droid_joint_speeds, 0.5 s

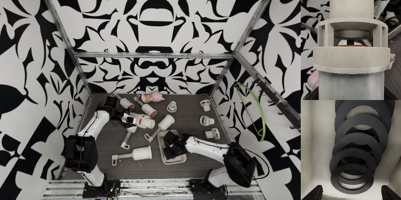R joints 47 87 48 -46 2 30, 183 -122 32, 9 3 -99, 28 -96 -1, 80. L joints -7 98 77 -46 61 108, 347 116 202, 8 -89 -45, -77 24 -60, 71. Camera -91 66 900, 65 -5 -76, -3 -100 4

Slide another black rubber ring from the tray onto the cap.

[0.00, 0.01, -0.01, 0.01, 0.00, 0.00, 0.08, 0.00, 0.00, 0.00, 0.00, 0.00, 0.00, 0.35]
